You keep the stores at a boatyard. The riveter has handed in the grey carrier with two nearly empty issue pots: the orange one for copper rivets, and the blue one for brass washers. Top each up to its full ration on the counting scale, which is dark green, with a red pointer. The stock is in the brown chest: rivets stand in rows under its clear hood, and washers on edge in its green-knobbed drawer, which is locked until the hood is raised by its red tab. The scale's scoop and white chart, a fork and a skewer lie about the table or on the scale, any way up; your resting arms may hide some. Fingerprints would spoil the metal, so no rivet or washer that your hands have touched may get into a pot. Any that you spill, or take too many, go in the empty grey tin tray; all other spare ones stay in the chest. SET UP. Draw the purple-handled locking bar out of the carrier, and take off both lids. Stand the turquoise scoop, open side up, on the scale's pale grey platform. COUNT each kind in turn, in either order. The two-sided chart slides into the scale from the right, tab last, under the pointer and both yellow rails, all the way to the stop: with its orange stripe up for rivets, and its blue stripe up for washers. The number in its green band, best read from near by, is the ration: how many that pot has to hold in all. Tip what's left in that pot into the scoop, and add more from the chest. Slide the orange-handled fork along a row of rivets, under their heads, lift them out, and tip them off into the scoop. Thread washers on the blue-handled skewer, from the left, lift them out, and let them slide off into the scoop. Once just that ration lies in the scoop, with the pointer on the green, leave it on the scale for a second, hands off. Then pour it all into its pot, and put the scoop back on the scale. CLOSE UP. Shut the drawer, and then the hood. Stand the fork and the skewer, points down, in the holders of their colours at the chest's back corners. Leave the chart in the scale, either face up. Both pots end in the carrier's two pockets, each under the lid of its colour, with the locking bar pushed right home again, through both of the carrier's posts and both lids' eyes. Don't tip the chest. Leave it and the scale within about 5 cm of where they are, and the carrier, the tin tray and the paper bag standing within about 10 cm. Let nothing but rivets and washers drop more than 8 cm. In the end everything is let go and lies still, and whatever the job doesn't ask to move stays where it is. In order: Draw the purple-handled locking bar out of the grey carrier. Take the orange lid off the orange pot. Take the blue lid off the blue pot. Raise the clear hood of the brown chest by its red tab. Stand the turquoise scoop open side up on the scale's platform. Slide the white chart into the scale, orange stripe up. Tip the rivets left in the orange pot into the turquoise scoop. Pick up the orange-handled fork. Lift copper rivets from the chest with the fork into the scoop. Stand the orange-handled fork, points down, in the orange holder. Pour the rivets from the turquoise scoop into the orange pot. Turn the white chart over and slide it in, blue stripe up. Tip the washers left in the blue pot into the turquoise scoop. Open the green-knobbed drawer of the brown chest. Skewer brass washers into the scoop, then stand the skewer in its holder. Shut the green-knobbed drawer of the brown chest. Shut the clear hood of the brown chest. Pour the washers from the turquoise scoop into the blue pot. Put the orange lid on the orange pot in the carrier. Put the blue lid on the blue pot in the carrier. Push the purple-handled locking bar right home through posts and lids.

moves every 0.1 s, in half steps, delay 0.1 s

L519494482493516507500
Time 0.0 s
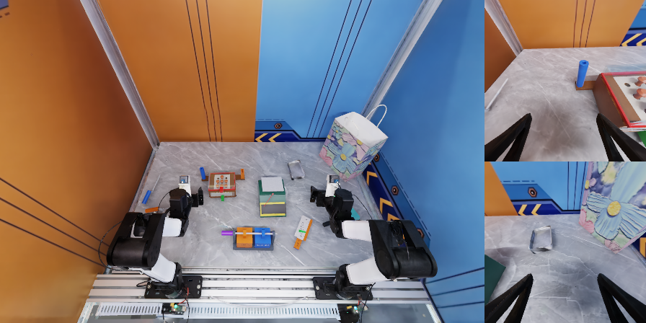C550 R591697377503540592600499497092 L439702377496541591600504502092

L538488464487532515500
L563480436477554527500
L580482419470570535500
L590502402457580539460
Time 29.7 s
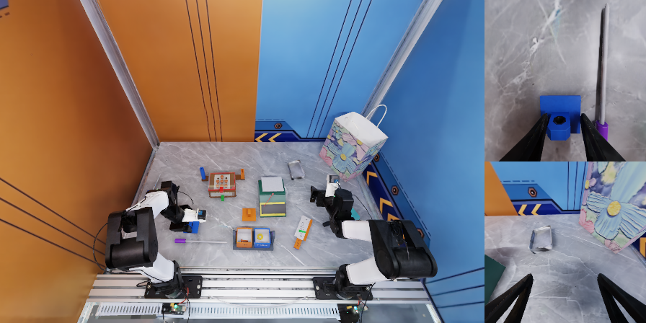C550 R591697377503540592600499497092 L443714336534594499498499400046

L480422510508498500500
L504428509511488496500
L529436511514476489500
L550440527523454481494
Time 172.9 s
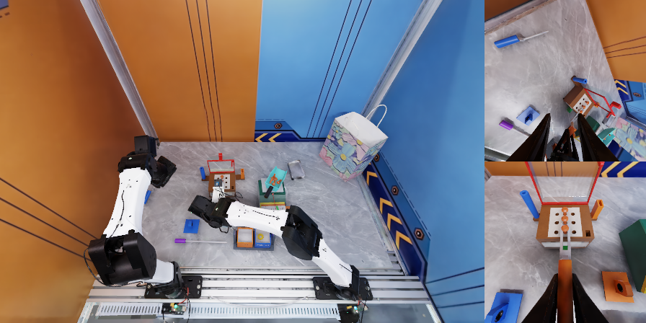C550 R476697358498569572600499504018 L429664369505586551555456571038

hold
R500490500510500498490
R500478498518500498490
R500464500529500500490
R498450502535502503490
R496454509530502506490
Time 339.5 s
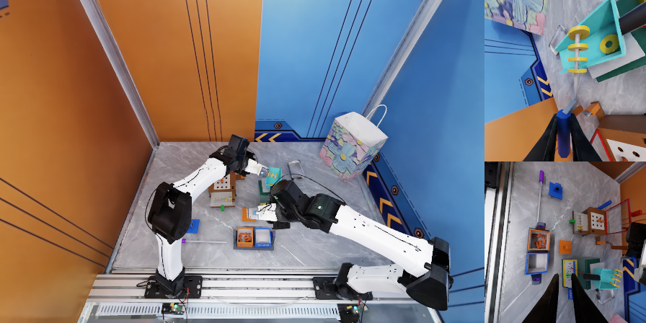C550 R517669331451580535496458591017 L512674393548570553461571441017

L480474504521490543490
L480480504518490537490
L484482503515490534490
L487484505515490532490
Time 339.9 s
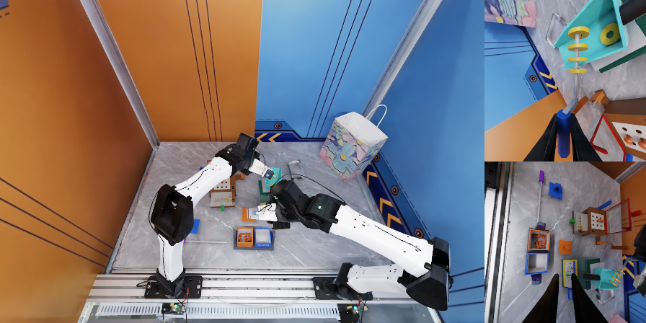C550 R517669331451580535496458591017 L512671393536571560450569447017

L487484505515490532490
L486482503514490530490
L486480503514492530490
L485482505513492522490
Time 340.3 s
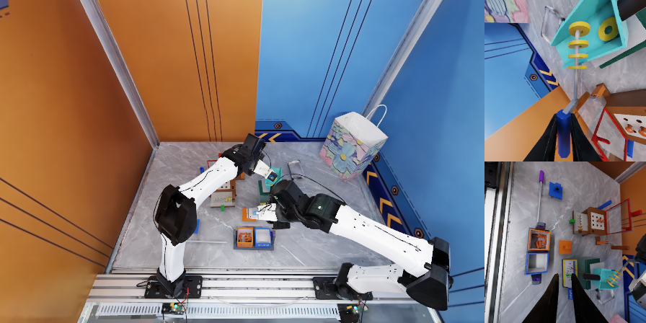C550 R517669331451580535496458591017 L514669392529572563444566450017

L481488508509492516490
L479492506507492513490
L481494506504492511490
L483494506504494509490
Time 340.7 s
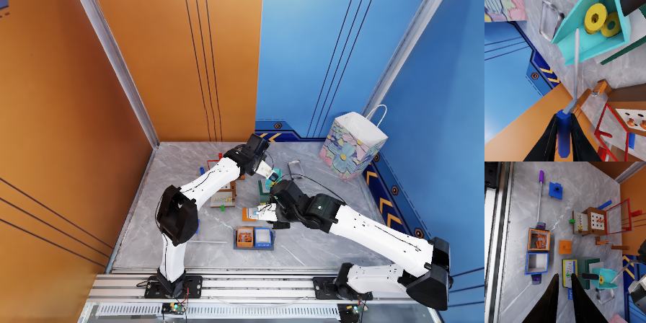C550 R517669331451580535496458591017 L514668392525571565441565452017

L483494506504494507490
L487496505502494508490
L490498502501496506490
L494500501
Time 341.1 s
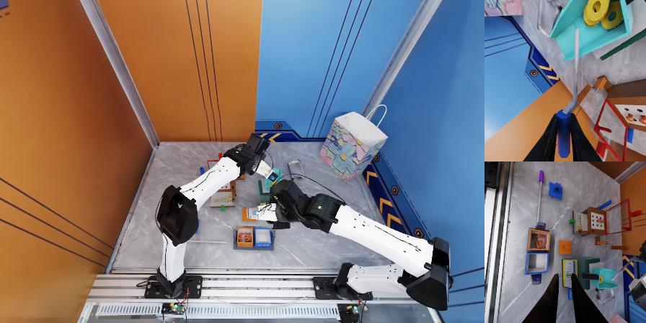C550 R517669331451580535496458591017 L513667392522571567440564452017

L496504499
L500504498
L500504498
L500504498
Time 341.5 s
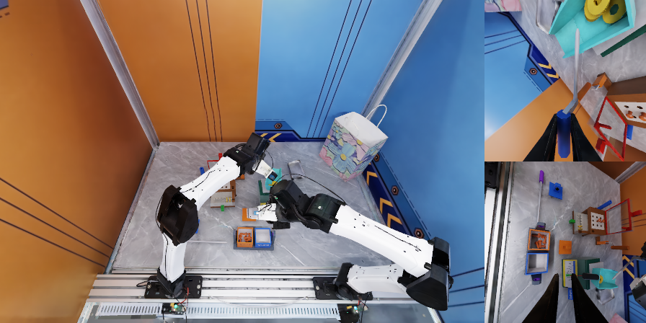C550 R517669331451580535496458591017 L512667393520571568440563452017

L500504498
L502504498
L502504498
L502504498
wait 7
R483514507513498495500 L496472501
R464526515525496491500 L493446504500498498490
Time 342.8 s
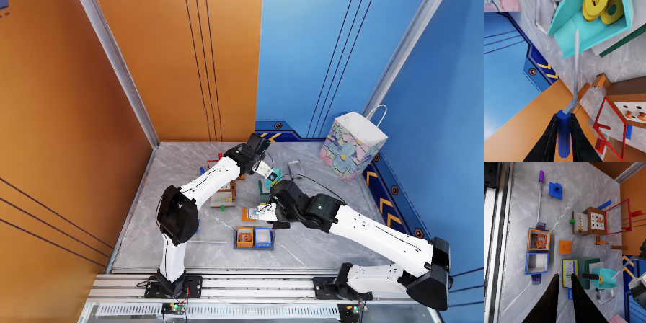C550 R517669331451580536496457590017 L512667392520571567439563451017

R432532548537496492500 L465420519496480478490
R411540577544496495500 L438404535492462459490
R407536615548498496500 L407418545482446442490
R406522633551498500500 L393430546476436433490
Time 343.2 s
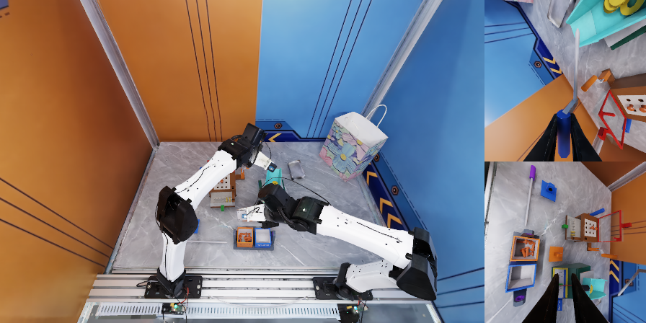C550 R507673337453575546491444583017 L507656396521569569451568446017

R406514641558492496500 L406442537473436428490
R406504650566486493500 L422452528470438422490
R408504649571480486500 L436468519465440419490
R412506648573476479500 L441478512461442418490
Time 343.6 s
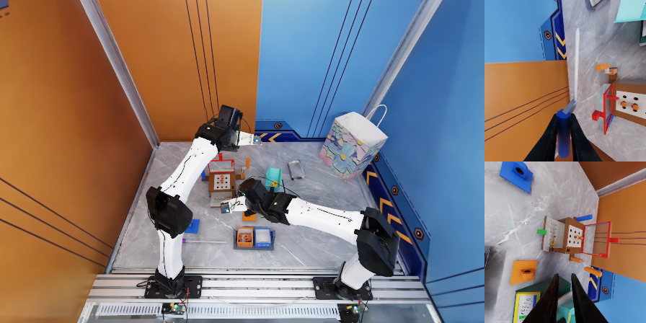C550 R493680356454565560483427566017 L490646404521569570496572430017

R421500642569476480500 L448488504457444417490
R432494636565478481500 L453490499457446417490
R449488610554484485500 L462496493453446418490
R458486586545486489500 L467496490450448416490
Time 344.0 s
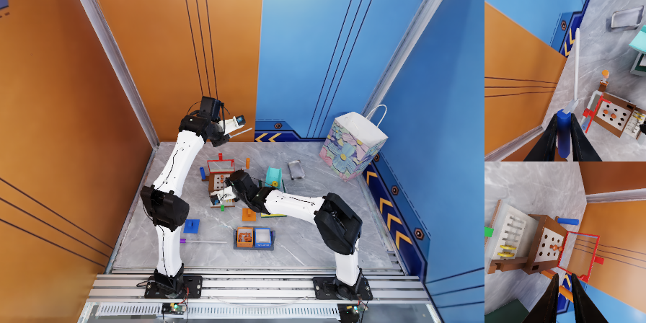C550 R481683377452550572468414539017 L480644406527572564542551425017

R475490548529492492500 L475500489447448419490
R485494526518494496500 L476504484445450419490
R494502511510498498500 L480506482441450420490
R498506509 L481510477439450422490
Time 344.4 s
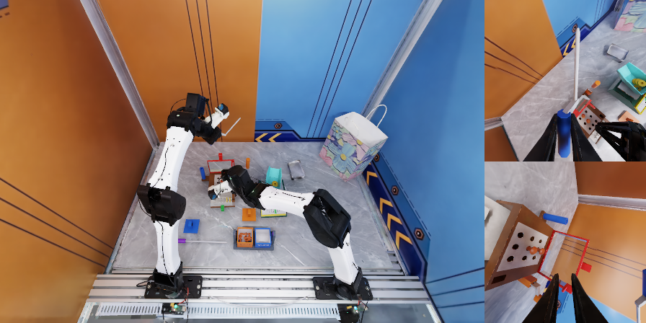C550 R477681385450541576463410525017 L474645406538574556574512434017

R498510509 L482506479438450425490
R500512508 L481504477438448425490
R500514508 L480502480436448427490
R501512506 L477504478435448429490
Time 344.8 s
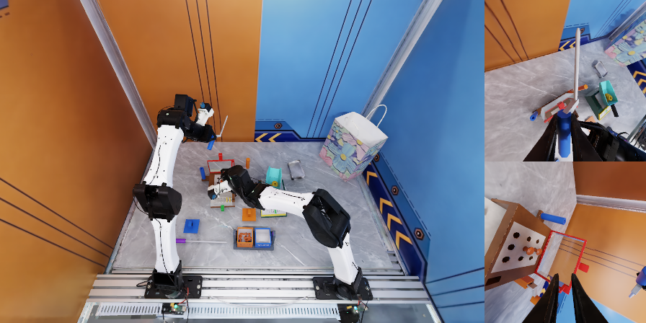C550 R477681385449540576463410522017 L469647404549574547586469459017

R503508504 L477508478431448432490
L476510480429448433490
L476508480427448433490
L476506480427448433490
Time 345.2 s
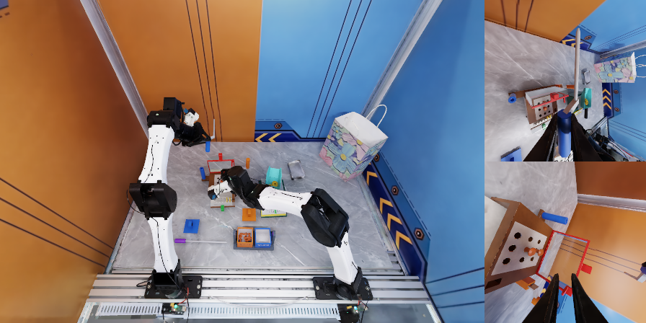C550 R477682386450540577463410522017 L464649402559571539577437497017

L476506482426450435490
L476508482424452436490
L476514484421454434490
L476510484421454434490
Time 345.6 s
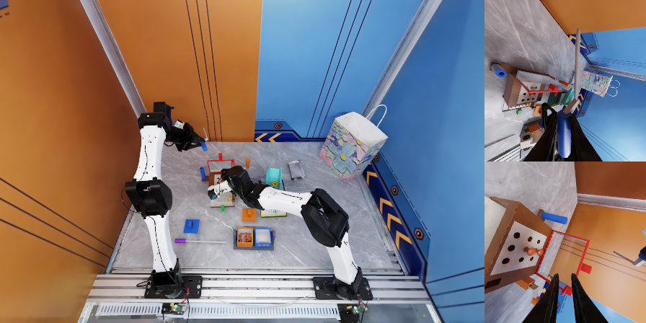C550 R477682386450540577463410522017 L458651401569565533552424539017

L478506482421456434490
L480508482421458432490
L482516483418460429490
L483518485416462427490
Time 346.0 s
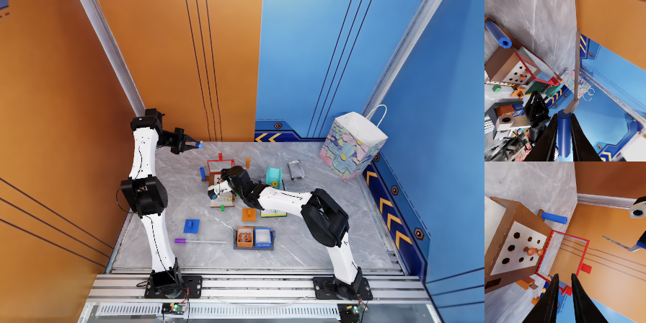C550 R477682386450540577463410522017 L452654400579554529514438577017

L484514491420464426490
L482508493422466426490
L485510495424468426490
L483508495428470427490
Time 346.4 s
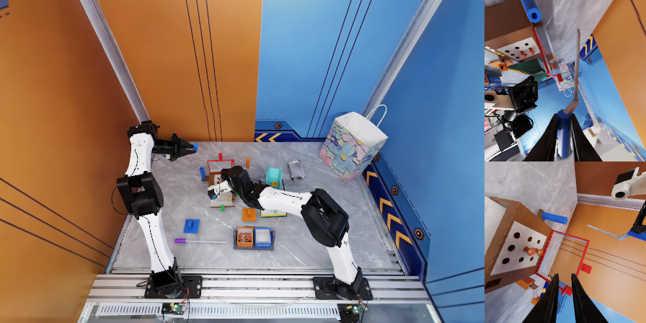C550 R477682386450540577463410522017 L449658399587540527487466593017

L489516498448478443490
L494516499468486462490
L498496502487494476490
L500478500494496483490
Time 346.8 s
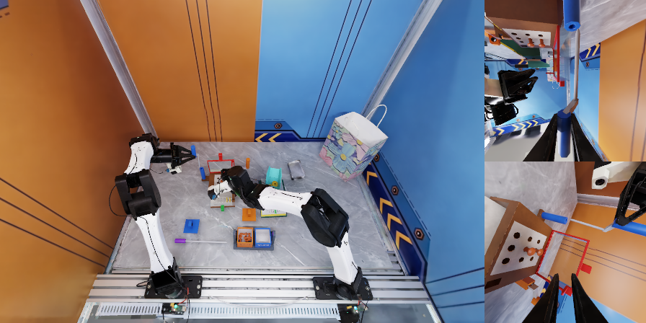C550 R477682386450540577463410522017 L447666399592528528472496596017

L500472498497498484490
L500476498497498486490
L499476496495498487490
L499478496496498489490
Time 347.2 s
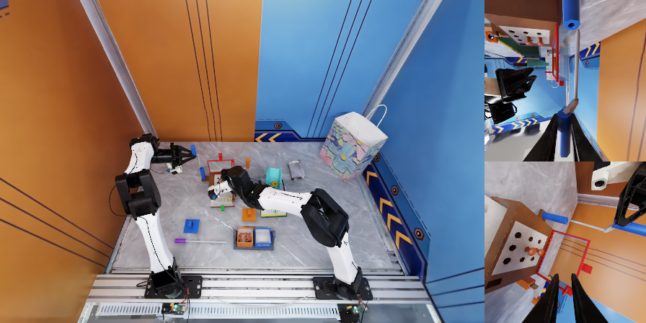C550 R477682386450540577463410523017 L447666399592526528472496596017

L497480496496498489490
L497484496496498493490
L498488498
L500494498
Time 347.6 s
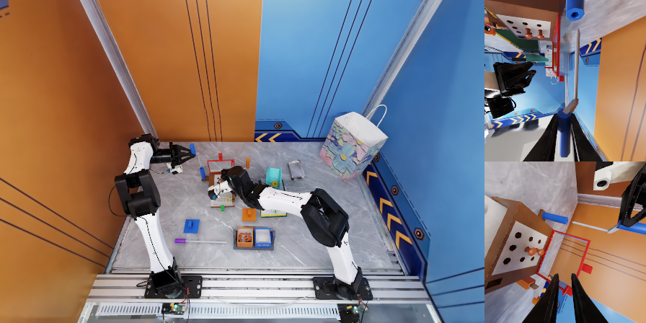C550 R477682386450540577463410523017 L446664399593522529471499596017

L502496500
hold
hold
L498512498
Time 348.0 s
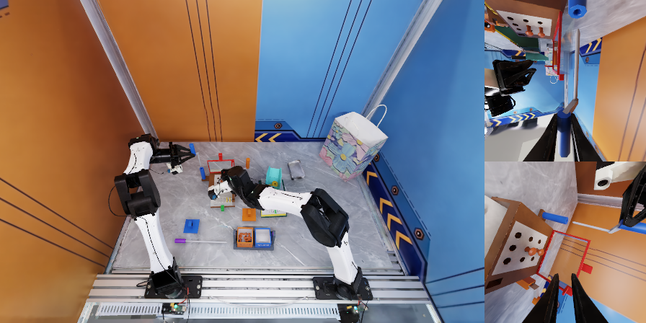C550 R477682386450540577463410523017 L446663399593522529470500595017

L495526497500500500490
L495526497
L498526498
L498520500
L500518500
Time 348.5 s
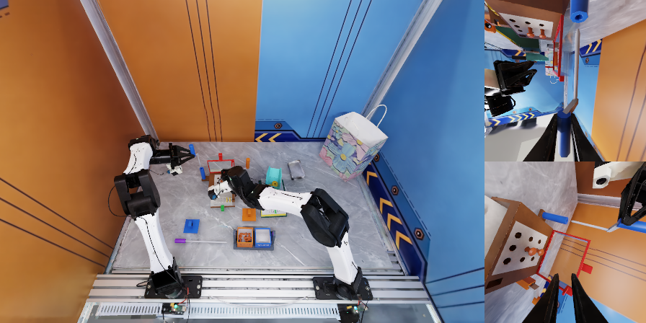C550 R477682386450540577463410523017 L446664399593522529470501595017

L500518500
L500518500
L500514500
L500508500
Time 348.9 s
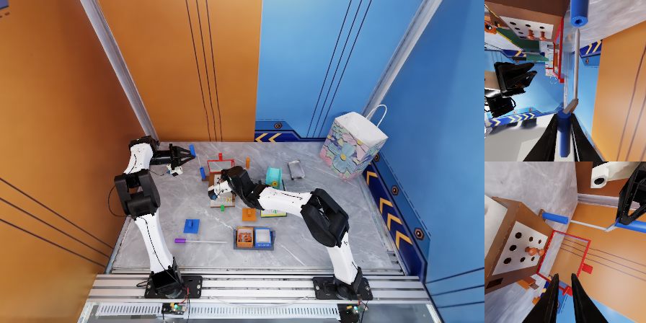C550 R477682386450540577463410523017 L446666399593522529470501595017

L500506500
L500504500
hold
hold
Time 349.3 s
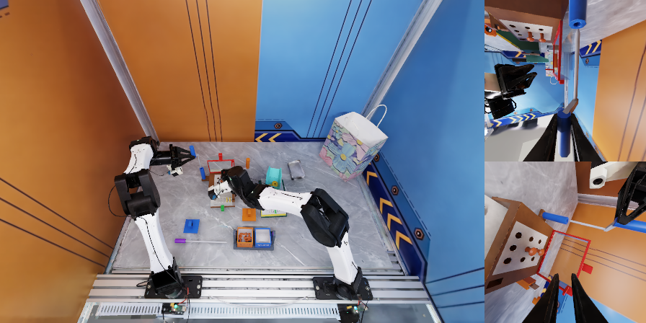C550 R477682386450540577463410523017 L446666399593522529470500595017

L500506500
L498512500
L500514500
L502516502
L507516503
